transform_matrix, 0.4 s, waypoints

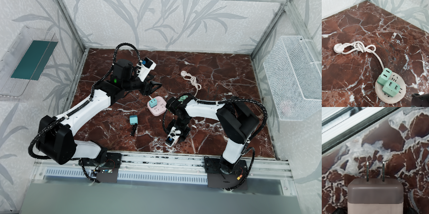R 128 -54 16, -36 21 -91, 51 86 0, 60. L 318 54 242, 47 -76 -45, -78 -59 18, 62. Camera -173 9 922, 47 2 -88, 5 -100 1
right matrix: -0.785 0.506 -0.357 0.128 0.459 0.862 0.214 -0.054 0.416 0.004 -0.909 0.016; gripper: 0.060
left matrix: 0.406 -0.784 0.470 0.318 -0.264 -0.593 -0.761 0.054 0.875 0.185 -0.447 0.242; gripper: 0.062

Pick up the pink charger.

right matrix: -0.775 0.495 -0.392 0.121 0.461 0.868 0.184 -0.062 0.432 -0.038 -0.901 0.024; gripper: 0.061
left matrix: 0.406 -0.784 0.469 0.318 -0.265 -0.592 -0.761 0.054 0.875 0.185 -0.448 0.242; gripper: 0.064
